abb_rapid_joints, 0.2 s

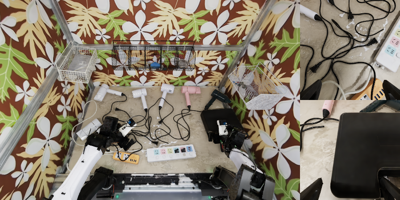R joints -29 61 16 3 -26 -21, 277 -366 58, 78 7 -62, 8 -100 -1, 95. L joints -17 51 43 -48 21 26, 210 181 155, 39 -48 -78, -77 -64 1, 95. Camera -108 68 887, 62 -1 -78, -1 -100 0
T_ROB_R: MoveAbsJ [-28.7,60.7,15.6,3.1,-25.7,-20.8], vmax, fine, tool0;
T_ROB_R: g_MoveTo 94.6;
T_ROB_L: MoveAbsJ [-16.6,51.0,43.3,-47.9,20.8,26.1], vmax, fine, tool0;
T_ROB_L: g_MoveTo 95.0;

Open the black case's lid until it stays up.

T_ROB_R: MoveAbsJ [-28.6,61.4,15.8,5.3,-25.1,-20.5], vmax, fine, tool0;
T_ROB_R: g_MoveTo 95.6;
T_ROB_L: g_MoveTo 95.6;
